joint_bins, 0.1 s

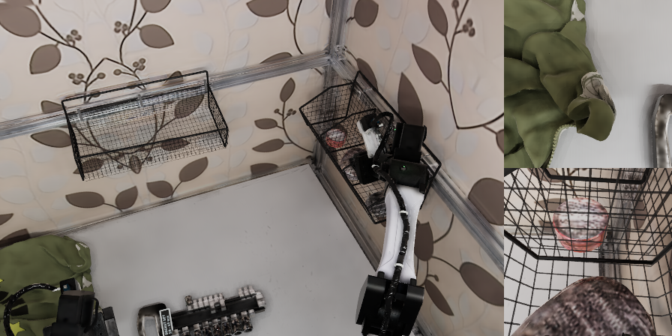R joints -36 103 117 -55 -28 -23, 430 -514 344, 81 0 -58, 0 -100 1, 39. L joints -26 78 61 -39 -15 -20, 335 190 170, 61 0 -80, -2 -100 -1, 93. Camera -200 -15 1162, 63 -22 -74, -35 -94 -1

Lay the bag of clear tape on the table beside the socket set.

127 135 138 122 124 124 103 128 128 128 128 128 128 255
